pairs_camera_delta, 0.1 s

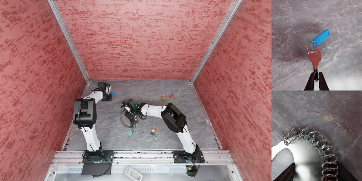R -58 199 959, -40 29 87, 66 -57 49, 68. L -247 72 998, 6 21 98, 99 9 -8, 7. Camera 883, 1 -63 -77

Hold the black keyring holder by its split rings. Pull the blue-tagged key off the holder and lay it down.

R: position x=+8 y=+2 z=+4 rotation rx=-0.5 ry=+1.8 rz=+0.4 grip=-40 | L: position x=-15 y=-11 z=+25 rotation rx=-0.4 ry=-5.9 rz=-5.6 grip=-7
